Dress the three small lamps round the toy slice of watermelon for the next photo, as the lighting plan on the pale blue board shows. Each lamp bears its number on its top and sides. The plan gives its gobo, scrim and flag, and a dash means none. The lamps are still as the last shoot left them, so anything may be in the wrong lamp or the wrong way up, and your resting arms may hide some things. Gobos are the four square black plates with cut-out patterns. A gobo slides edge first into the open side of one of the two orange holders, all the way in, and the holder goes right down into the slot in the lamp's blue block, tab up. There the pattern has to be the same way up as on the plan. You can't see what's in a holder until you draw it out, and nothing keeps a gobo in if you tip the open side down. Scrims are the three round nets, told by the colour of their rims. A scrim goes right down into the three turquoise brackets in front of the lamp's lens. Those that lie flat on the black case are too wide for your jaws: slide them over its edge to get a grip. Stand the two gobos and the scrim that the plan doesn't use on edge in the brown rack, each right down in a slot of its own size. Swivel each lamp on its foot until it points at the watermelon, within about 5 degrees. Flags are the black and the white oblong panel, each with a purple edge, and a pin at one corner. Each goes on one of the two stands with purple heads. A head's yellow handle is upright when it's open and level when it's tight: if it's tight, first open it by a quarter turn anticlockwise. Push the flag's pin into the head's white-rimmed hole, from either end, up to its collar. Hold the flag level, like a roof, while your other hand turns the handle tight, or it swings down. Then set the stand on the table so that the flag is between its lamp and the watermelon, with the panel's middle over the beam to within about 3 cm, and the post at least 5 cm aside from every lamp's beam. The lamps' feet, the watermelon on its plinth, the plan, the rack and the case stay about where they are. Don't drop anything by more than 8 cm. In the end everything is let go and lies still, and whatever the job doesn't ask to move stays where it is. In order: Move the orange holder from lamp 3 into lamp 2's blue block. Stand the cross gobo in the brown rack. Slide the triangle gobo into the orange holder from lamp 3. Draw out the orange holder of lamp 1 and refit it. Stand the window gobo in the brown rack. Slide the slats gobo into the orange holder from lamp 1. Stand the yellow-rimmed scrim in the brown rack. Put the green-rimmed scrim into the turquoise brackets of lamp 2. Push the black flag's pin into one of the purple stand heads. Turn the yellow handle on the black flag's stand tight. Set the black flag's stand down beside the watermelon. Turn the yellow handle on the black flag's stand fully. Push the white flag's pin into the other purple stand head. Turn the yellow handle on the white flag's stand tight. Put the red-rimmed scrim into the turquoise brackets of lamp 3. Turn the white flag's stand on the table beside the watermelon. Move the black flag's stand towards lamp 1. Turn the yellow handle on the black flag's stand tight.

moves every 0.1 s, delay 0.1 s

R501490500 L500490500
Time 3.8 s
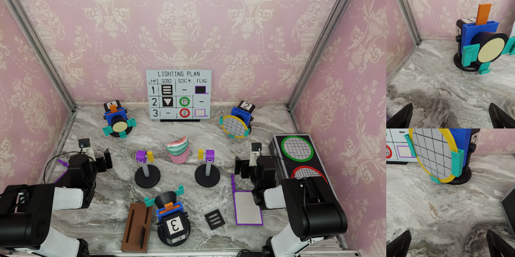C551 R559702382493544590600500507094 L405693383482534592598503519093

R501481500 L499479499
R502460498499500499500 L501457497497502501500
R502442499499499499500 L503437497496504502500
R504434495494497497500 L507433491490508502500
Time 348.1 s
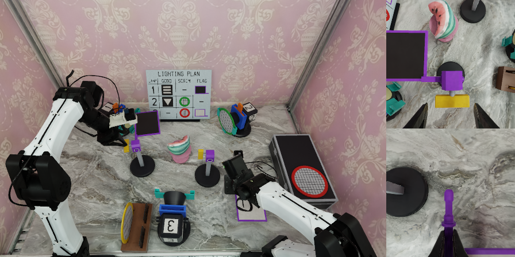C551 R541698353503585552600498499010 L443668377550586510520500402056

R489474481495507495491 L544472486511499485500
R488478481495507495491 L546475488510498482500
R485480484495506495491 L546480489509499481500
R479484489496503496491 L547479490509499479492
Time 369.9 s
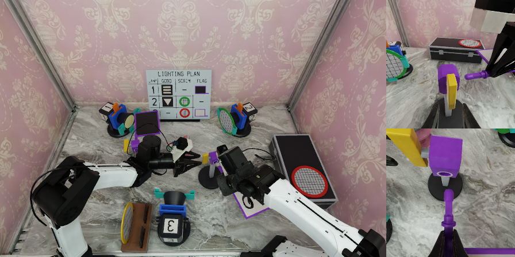C551 R531682346486587548592494538010 L510678363596520518519498402027

L511496502501503499500
L512495502
L512495502
L513496502
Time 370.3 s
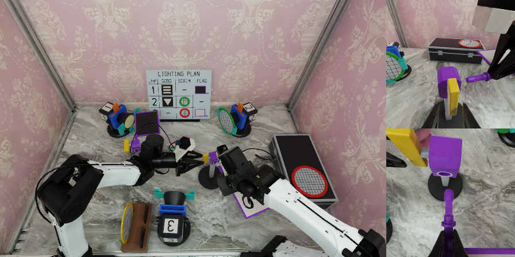C551 R531682346486587548593494537010 L513678364597520516517498402027

L510496502
L507496502
L505495503501500500482
L505494503501500499482
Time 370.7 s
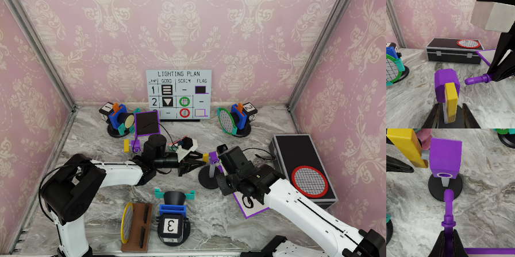C551 R531681346486586549593494537010 L514679363597520515516498401023

L505494503501500500490
L505494503
L504494503
L504495502
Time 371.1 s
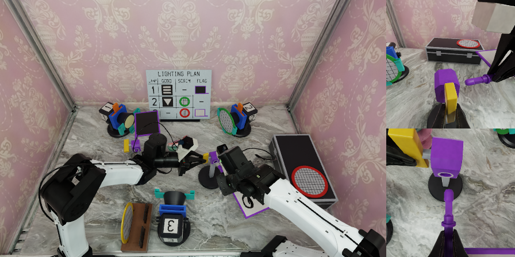C551 R531681346486586549593494537010 L515678364597521515516497401011

L503496502
L502496501
L502496501
L501497500
